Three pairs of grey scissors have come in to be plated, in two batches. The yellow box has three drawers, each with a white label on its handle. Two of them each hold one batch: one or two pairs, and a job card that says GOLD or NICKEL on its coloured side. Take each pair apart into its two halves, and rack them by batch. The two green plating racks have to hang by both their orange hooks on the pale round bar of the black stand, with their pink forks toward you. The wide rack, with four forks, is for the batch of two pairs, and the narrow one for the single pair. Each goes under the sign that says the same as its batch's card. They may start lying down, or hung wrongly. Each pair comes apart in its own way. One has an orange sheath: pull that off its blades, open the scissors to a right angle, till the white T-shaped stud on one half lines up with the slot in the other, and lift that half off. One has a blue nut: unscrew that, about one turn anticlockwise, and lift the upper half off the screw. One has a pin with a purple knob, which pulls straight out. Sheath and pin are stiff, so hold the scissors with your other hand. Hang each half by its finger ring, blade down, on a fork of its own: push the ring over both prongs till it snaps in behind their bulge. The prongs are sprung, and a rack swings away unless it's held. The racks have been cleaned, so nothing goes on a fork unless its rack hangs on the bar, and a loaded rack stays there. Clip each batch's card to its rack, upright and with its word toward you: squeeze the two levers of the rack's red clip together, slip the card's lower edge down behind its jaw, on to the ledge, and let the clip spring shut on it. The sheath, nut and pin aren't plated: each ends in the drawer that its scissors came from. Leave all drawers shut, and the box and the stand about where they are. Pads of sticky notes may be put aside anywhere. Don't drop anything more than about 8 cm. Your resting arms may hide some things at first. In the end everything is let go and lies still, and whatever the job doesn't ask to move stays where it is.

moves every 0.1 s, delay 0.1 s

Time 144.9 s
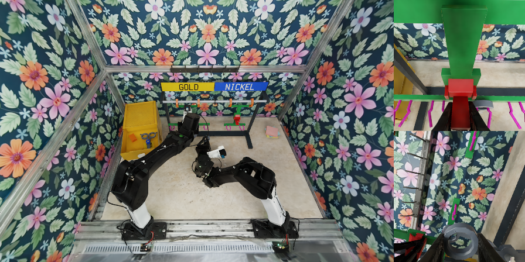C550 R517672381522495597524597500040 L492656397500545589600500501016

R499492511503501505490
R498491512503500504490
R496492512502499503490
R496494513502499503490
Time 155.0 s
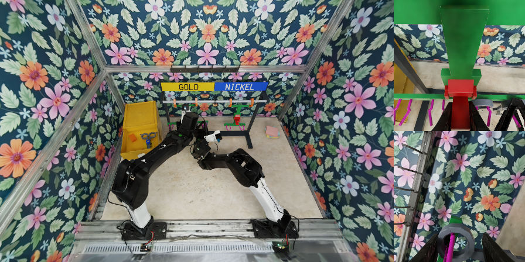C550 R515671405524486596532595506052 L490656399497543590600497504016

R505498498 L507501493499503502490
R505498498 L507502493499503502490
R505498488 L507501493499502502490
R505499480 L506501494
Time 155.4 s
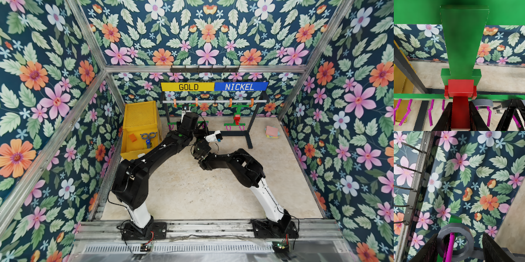C550 R516671405523487596533594505052 L490656399498543590600497503016

R505499475 L506501494
R503500481 L505501494
R501500482501502502500 L505501494
R501499484501502502500 L505501494
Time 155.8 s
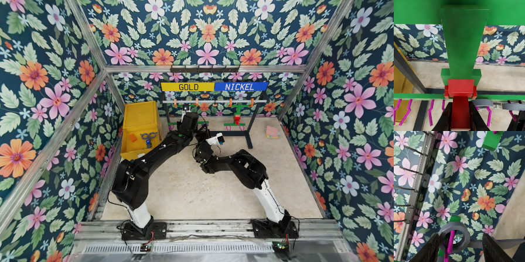C550 R518672400523488597534594504052 L490656398499544590600498503016

R501496483502501502500 L505501494
R500491484503501503500 L505501494
R500490485503501504500 L505501494
R500491486503501504500 L505501494
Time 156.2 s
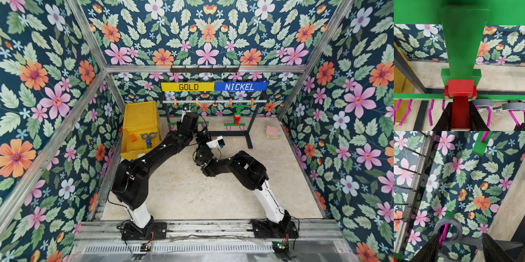C550 R519673396524489596536593502052 L490656398499544590600498503016

R500492486503501504500 L505501494
R500492488503501504500 L505501494
R499491491503500504500 L505501494
R499491493503500503500 L505501494
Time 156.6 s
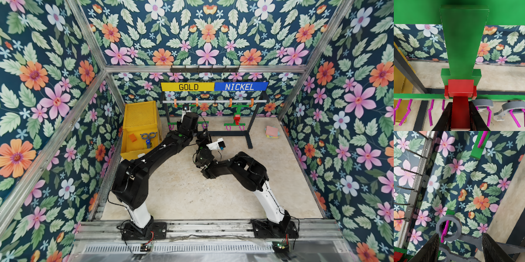C550 R519673393524488596535593502052 L490656398499544590600498503016

R499491495503500503500 L505501494
R498491495503500503500 L505501494
R498492495502500503500 L505501494
R498493496502500503500 L505501494
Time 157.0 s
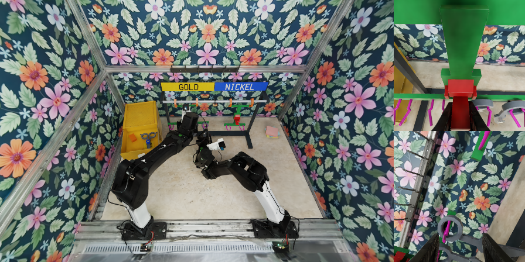C550 R519673393524488596535594503052 L490656398499544590600498503016

R498494496502500503500 L505501494
R499496498 L505501494
R500497499 L505501494
L505501494
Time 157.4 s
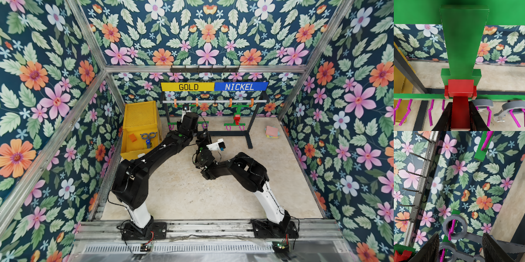C550 R519671392525487596533594505052 L490656398499544590600498503016

L505501494
L505501494
L505501494
L505501494
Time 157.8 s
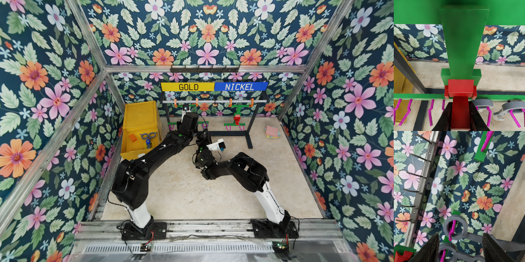C550 R519671392525487596532594505052 L490656398499544590600498503016

L505501494
L505501494
L505501494
L505501494
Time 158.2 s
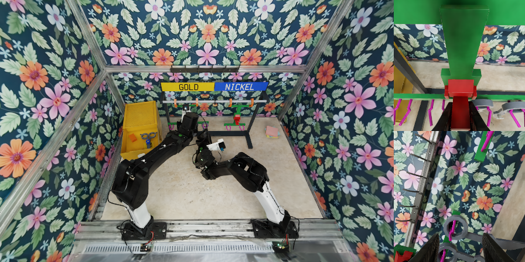C550 R519671392525487596532594505052 L490656398499544590600498503016

L505501494
L505501494
L505501494
L505501494
L505501494
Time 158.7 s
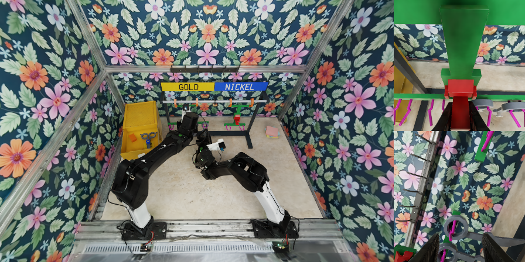C550 R519671392525487596532595505052 L490656398499544590600498503016

L505501494
L505501494
L505501494
L505501494
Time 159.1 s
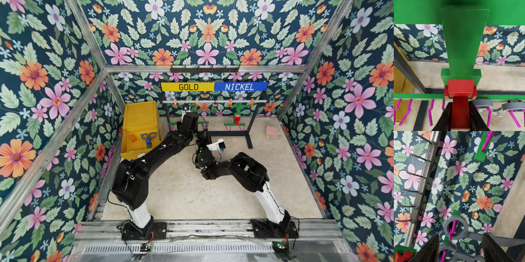C550 R519671392525487596532595505052 L490656398499544590600498503016

L505501494499501501525
L505501494499501501525
L504498496501501501518
L500479506508498499500
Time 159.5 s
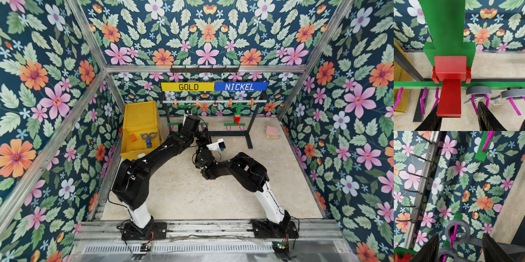C550 R519671392525487596532595505052 L492663394500553585600501499039

L496470511511497497500
L496470511511497497500
L496471510511497497500
L498474508509498497500
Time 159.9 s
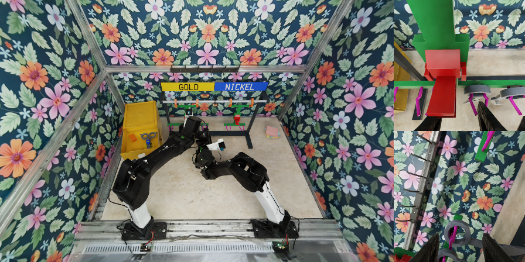C550 R519671392525487596532594505052 L493663394500552586600501499039

L499471494507499497500
L499470479505499498500
L495473464502499498500
L492482455498499499500
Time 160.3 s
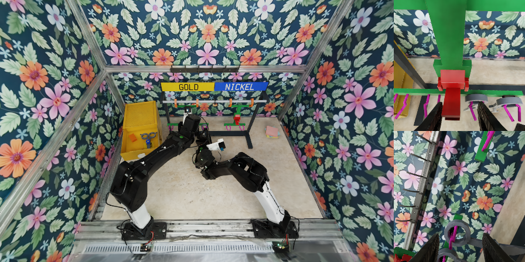C550 R519671392525487596532594505052 L492655394500545589600499501039

L490499458494499500500
L478515468487498500500
L467525475482497500500
L460529476479498499500
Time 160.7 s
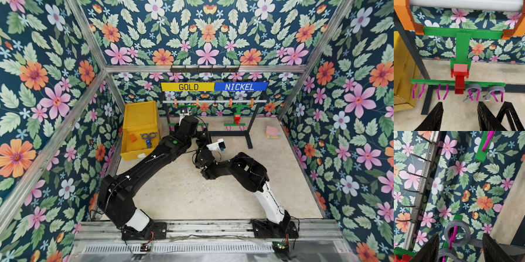C550 R519671392525487596532594505052 L490646384501542591600496501039

L468526480482499498500
L470519481481500497500
L470515482480501497500
L463509484478500496500
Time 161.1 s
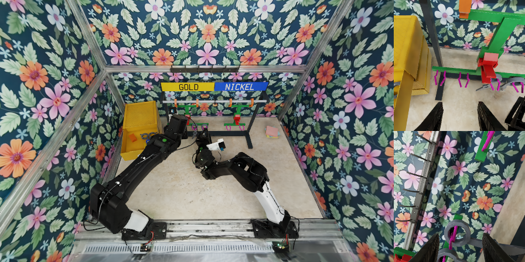C550 R519671392525487596532594505052 L477648380497555583600495507039

L472505485482500496500
L474506484481502496500
L473511483478503496500
L466511485476502496500
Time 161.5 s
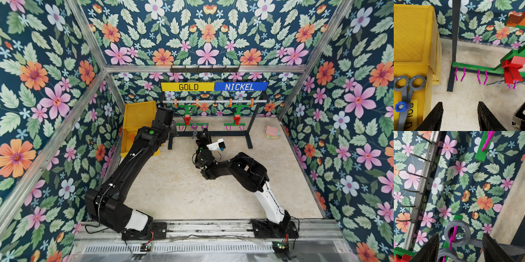C550 R519671392525487596532594505052 L465645378496565576599492512039

L463520487474501496500
L466532486471503496500
L473537484471504496500
L478543484472504495500
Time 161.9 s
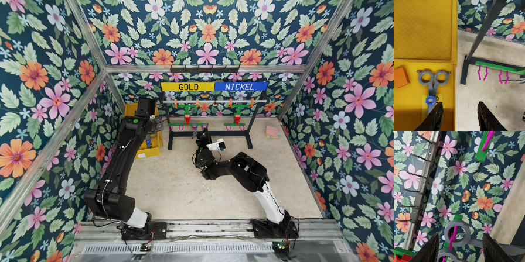C550 R519671392525487596532594505052 L449643378495576565598491518039

L484545483475504495500
L487544484478503495500
L490539486481502495500
L496532489484503495500
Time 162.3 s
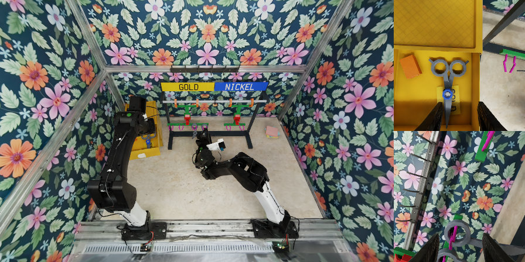C550 R519671392525487596532594505052 L441652376496586550598493520039

L499530489486502495500
L500529490487502495500
L500528490488502496500
L500529490488501496500
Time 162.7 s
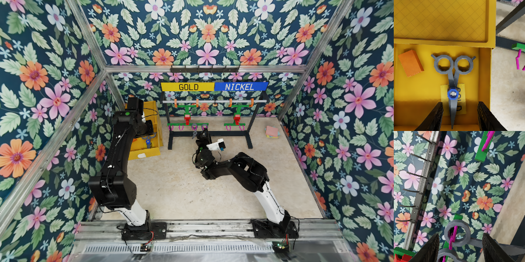C550 R519671392525487596532594505052 L438656376497589545598493520039

L501530490488501496500
L501529490488501496500
L500528490489501496500
L500528490489501496500
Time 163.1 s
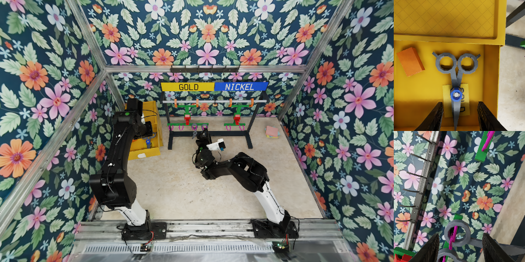C550 R519671392525487596532594505052 L437659375498591542598493521039

L502525491490501496500
L503521492491501496500
L504519492492501496500
L504519492492501496500
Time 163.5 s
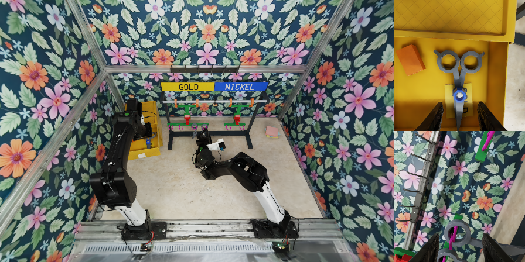C550 R519671392525487596532594505052 L436660375498592540598493521039

L504519492492501496500
L505519492492501496500
L504516493493500496500
L503511494494500497500
L502505496497500498500
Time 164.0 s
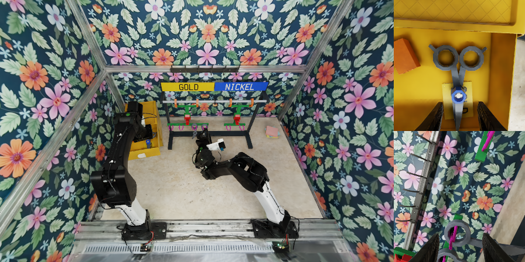C550 R519671392525487596532594505052 L437664374501594535598492520039

L501501497
hold
hold
hold
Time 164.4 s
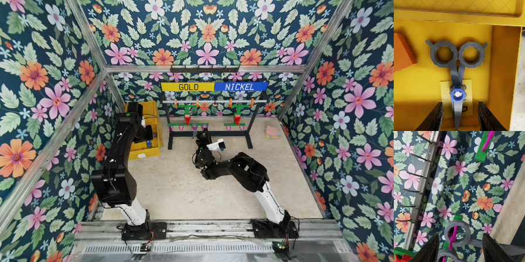C550 R519671392525487596532594505052 L438665373502594533597491520039

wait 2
L499507501
L499513503
L499512504
L499508507503500501500
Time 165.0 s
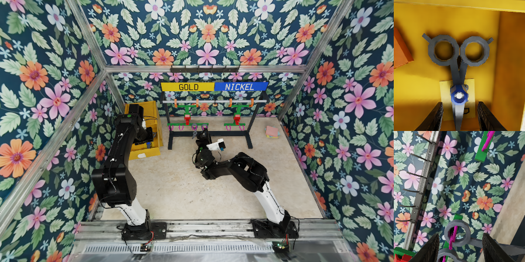C550 R519671392525487596532594505052 L438669372502595531597491521039

L499505508504500501500
L499506507504500501500
L499504507504500501500
L499502507504500501500
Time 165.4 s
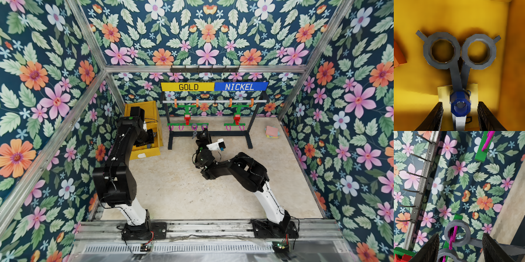C550 R519671392525487596532594505052 L437673372502595530597491521039

L499501506504500501500
L499502506504500501500
L499502505504500501500
L499500504504500501500
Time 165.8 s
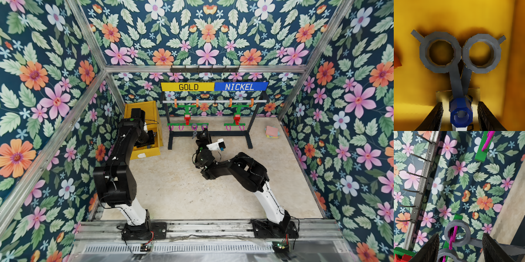C550 R519671392525487596532594505052 L437676373502595531597491521039

L499500503
hold
hold
L500500501501500501470
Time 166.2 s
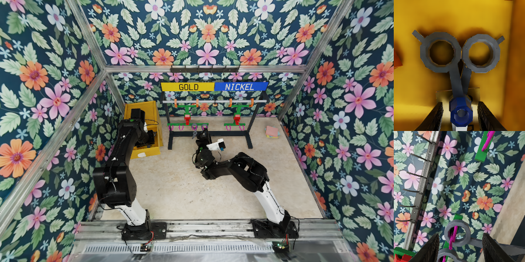C550 R519671392525487596532594505052 L437676374502594533597491521039

L500500501501500501470
L501500500500500500484
L501499500500500500487
L501499499500500500487
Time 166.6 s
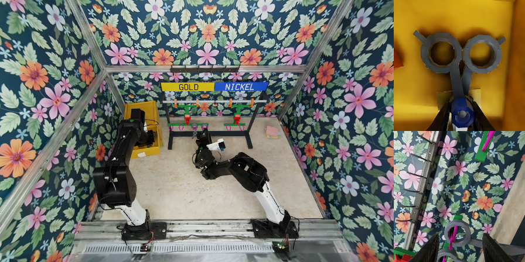C550 R519671392525487596532594505052 L437676374501594533597491521024

L501499499500500500487
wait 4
R503501488498499495460 L500489499
R505502476496498491460 L500479499
R508503463494497485465 L500464501
R509504457493497483486 L500453504
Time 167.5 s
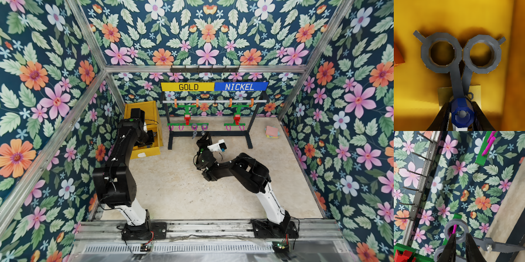C550 R520671388523488597537593503008 L437673373501595532597491521024

R509505462494497484500 L500458504
R512507462494498483500 L500469501
R515509461494498481500 L500478499496500500490
R514510466494499483500 L500480502
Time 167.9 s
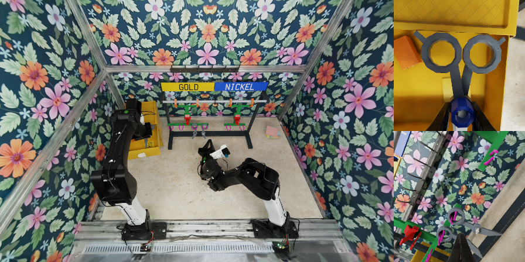C550 R521671375515490598552585501000 L437660374502594534597491521024

R514509465494499482500 L500487502
R515510464494499481500 L500496501
R515511470494499483500 L499500502
R515513468494498481500 L499499505
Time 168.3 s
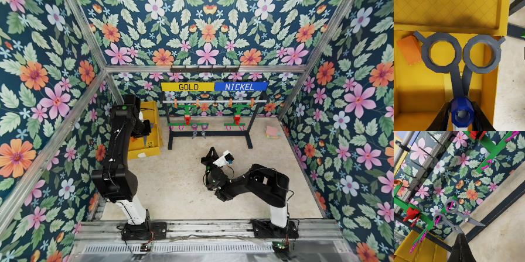C550 R524671363508493599566575500000 L437656373502595532597491521024

R516515466494498478500 L499499507
R514516473495499481500 L500498508
R513516472495498479500 L512496502502505500490
R515516470494498477500 L524493496503508500490
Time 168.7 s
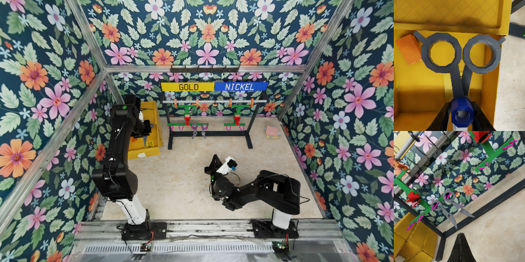C550 R526672354501496600577564502000 L437657373502595531597491521024

R517518467494497476500 L533486487503511500490
R515516470495498478500 L537478480503513500490
R515518476495499478500 L535471475503513500490
R513518484496501482500 L522474479503509500490
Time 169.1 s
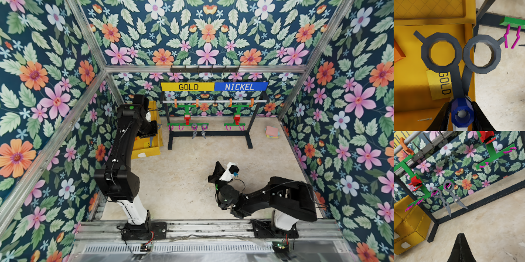C550 R529674344493500600587549506000 L447655371505595531599491511024

R513517484496500482500 L521476476503509500490
R513518483497500481500 L523479470502510500490
R515519479496498479500 L528478464502513500490
R513517485497500484500 L522481471502511500490
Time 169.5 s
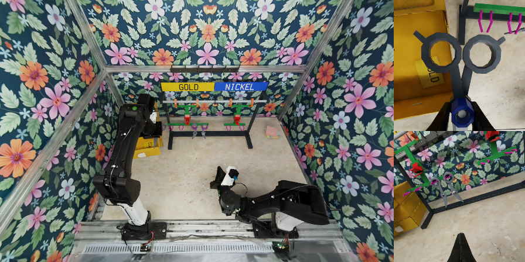C550 R530675339490504599592538508000 L454650366507595531600491503024

R514517486498500483500 L517493470502510500490
R513519485498500482500 L517505468501510500490
R514520481498499479500 L521513463501511500490
R513515487498500484500 L517506475503509499490
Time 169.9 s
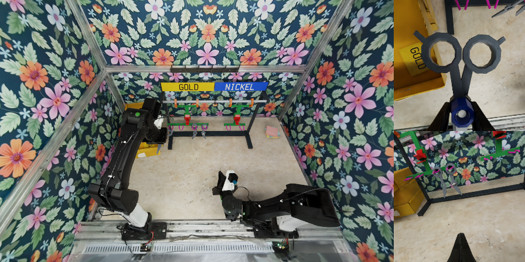C550 R530678333484508598596524514000 L462649355511595529599492490024

R514516488499501483500 L513510482505508499490
R515519487499500481500 L512518485505507499490
R514520484499499480500 L514529479504509499490
R514517489499501484500 L512518485504507499490
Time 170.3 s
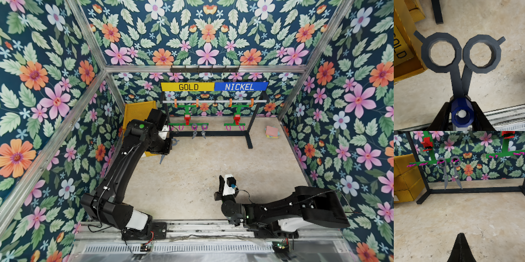C550 R531679328480512597598511519000 L466656346513596526598491481024

R514517490500501484500 L510517490506507498490
R513517489500500484500 L510521491506507498490
R511515486500499483500 L512532485505508498490
R511511491501501487500 L510522489505506498490
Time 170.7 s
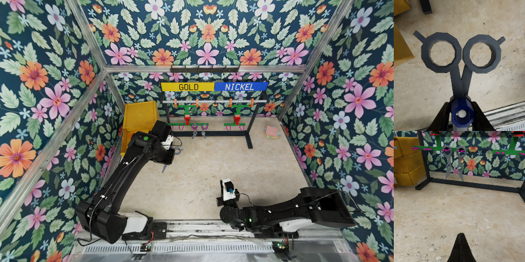C550 R532683324477517596597496524000 L469665340515596525596491474024

R509509492501501487500 L510521493506506498490
R508508492502501486500 L510523494506506497490
R506508489502499485500 L510533489505507498490
R507506493502500489500 L508524492504505498490
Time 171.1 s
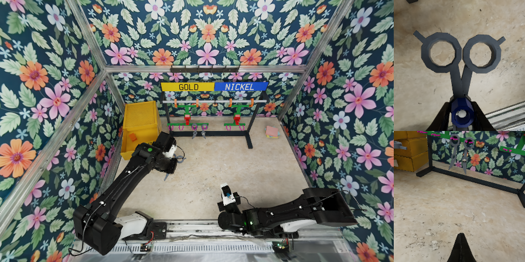C550 R532686320475522594594483529000 L471675335517596524594491468024

R506507494503500488500 L509523494505505497490
R504507493503500487500 L510525495506506497490
R501507490502498485500 L510534490505507497490
R502507493502499488500 L508524493505505498490
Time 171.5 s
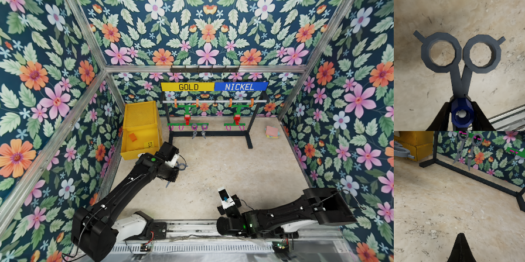C550 R531688317473525593590472533000 L473685330518596523593491463024

R503510495502499487500 L509524496505505497490
R501512494502498485500 L510526496506506497490
R497512491502497483500 L510535492505507497490
R498509493502498487500 L508526494504505498490
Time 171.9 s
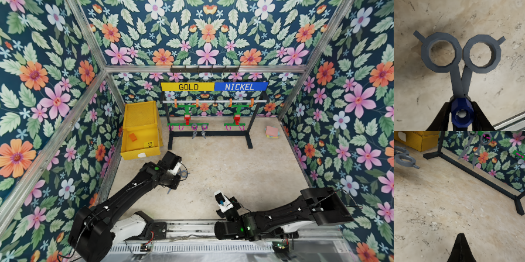C550 R530690314473529592584461537000 L475696326520596522590491458024

R497510494502497486500 L508525499505504497490
R496512494502496484500 L509528502506503496490
R493512493502496483500 L507532500505503497490
R488514491502494479500 L505530501504502498490
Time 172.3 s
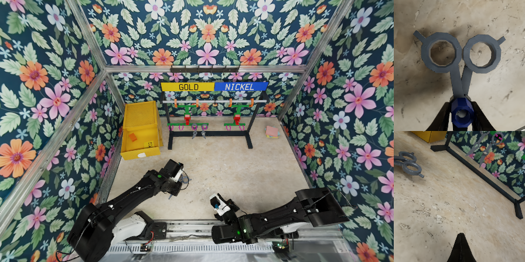C550 R528692312473532591578452540000 L476705324521595522588491454024

R485515490502493476500 L506523505504501497490
R480517490502492473500 L506513507505501497490
R477517491502491471500 L505506506504501497490
R473517493502491470500 L504501505504501498490
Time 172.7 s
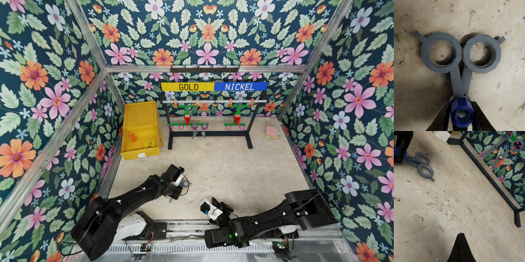C550 R520695308472539588562438547000 L476714323522595522588491453024

R471518494502490470500 L503501503503501499490
R467518495503490470500 L501502501
R466519498503491470500 L500503500
R477516500503494476500 L499503499
